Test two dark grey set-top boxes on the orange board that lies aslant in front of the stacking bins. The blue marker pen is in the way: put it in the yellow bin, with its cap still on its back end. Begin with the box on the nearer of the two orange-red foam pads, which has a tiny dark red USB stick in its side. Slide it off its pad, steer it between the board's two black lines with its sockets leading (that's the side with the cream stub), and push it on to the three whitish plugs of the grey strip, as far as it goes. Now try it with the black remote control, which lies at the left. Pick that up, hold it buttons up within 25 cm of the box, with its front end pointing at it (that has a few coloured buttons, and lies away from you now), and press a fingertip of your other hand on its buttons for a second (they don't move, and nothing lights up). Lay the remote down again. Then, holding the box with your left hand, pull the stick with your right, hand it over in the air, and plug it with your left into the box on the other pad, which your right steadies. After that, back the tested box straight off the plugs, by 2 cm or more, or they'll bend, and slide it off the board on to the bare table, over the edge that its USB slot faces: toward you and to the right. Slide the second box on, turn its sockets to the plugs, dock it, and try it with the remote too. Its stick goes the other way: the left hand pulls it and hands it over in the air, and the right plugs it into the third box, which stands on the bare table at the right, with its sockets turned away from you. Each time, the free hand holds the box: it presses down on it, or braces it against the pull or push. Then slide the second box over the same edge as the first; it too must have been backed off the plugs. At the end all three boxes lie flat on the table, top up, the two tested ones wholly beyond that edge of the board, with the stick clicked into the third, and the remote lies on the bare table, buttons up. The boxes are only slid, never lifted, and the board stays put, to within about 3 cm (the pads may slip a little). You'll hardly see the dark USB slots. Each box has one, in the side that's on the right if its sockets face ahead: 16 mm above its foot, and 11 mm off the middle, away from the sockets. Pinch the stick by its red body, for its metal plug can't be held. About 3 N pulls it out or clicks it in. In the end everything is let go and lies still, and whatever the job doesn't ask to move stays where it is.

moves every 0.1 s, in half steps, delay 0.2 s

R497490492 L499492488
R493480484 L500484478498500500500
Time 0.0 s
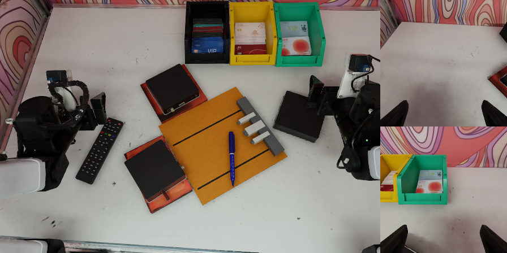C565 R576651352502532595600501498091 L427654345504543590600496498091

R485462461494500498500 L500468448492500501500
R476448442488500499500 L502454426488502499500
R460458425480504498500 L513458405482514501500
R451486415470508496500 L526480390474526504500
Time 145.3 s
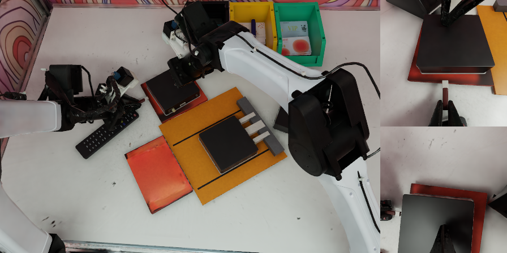C565 R482661361451583525577528558000 L458668346567561543555499416006

R504514496496500498500 L506500498
R507522491494500496500 L508500499500502496495
R507522491494500496500 L512500499
R507520491496500496500 L510500501
R507520491496500496500 L510502501
R505520492494500496500 L510504503
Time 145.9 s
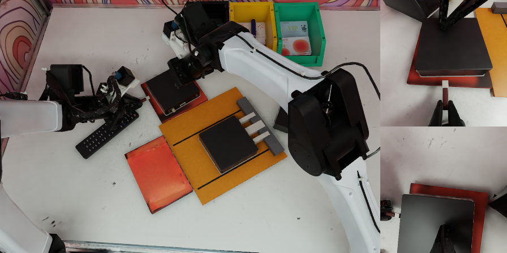C565 R482662361451583525577528558000 L459667346568560543553500415006

R507520491494500496500 L508506505
R507518491494500496500 L509506507
R505518492496500496500 L507506508
R505518492496500496500 L505506508
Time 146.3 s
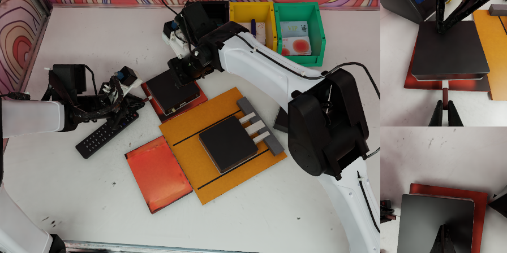C565 R482662361451583525577528558000 L460667346568560542553499415006

R505518492496500496500 L505506508
R505518492496500496500 L505506508
R505518492496500496500 L505504508
R505516492496500496500 L505504508
R505516492496500496500 L505504508
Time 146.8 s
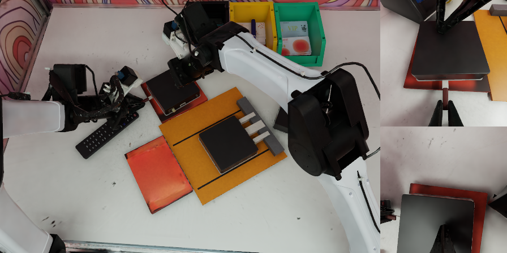C565 R482662361451583525577528558000 L460667346568560542554499416006

R505516492496500496500 L504502506
R505516492496500496500 L502500502
R505516492496500496500 L502500500
R505516492496500496500
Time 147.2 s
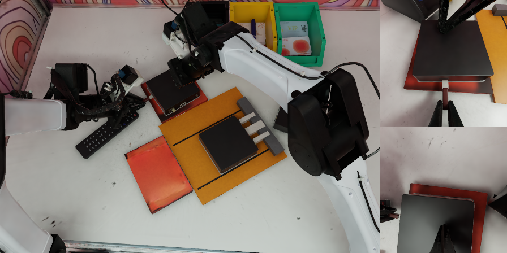C565 R482662361451583525577528558000 L461668347567561542554498416006

R505516492496500496500
R505516492496500496500
R505516492496500496500
R542590451472502476500 L500500502
R581666410450504454500 L504502504
R607710372433502441500 L517488513506504496495
R630754334416502426500 L532476522512508493495
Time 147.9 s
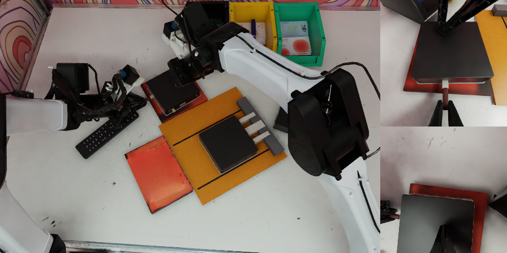C565 R482662361450583526577528558000 L461668347568560542554498416006

R618744331418500430500 L544454529521514490495
R609738325417498434500 L557434532531518486495
R605722326419496436500 L561422534535522483495
R601722322419496438500 L569412535539524483495
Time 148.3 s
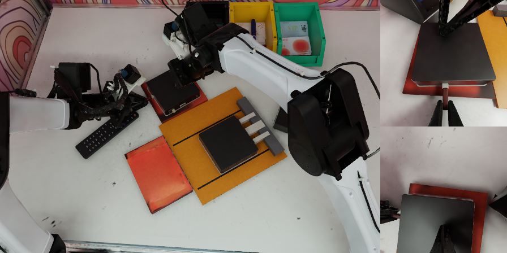C565 R482663361451583526577528558000 L462668348568560542554498416006

R601722322419496438500 L567414535539524483495
R601722322419496438500 L567414535539524483495
R583692357432496447500 L550436528529518488495
R568658393447498458500 L534458522519512493495
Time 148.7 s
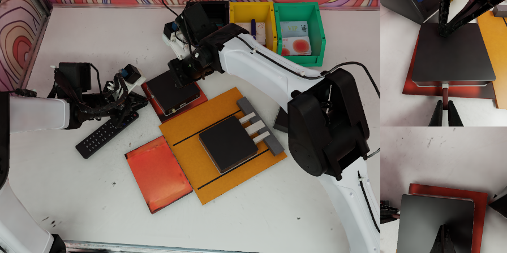C565 R482663361450583526577528558000 L462668348568560542554498416006

R539594435468498474500 L521474514512506495495
R512534475487498491500 L509490507504502500495
R509524481492500495500 L511494507502502500495
R507520487492500495500 L511496507500500500495
R507520487494500494500 L513496507
R505518490494500496500 L513496507
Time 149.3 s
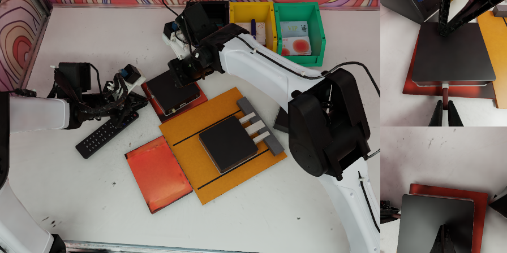C565 R482662361450583526576528558000 L462668348568560542554498416006

R505518490494500496500 L511496507
R507518489494500496500 L511496507
R505518488494500494500 L511496507
R507518487494500494500 L513496507
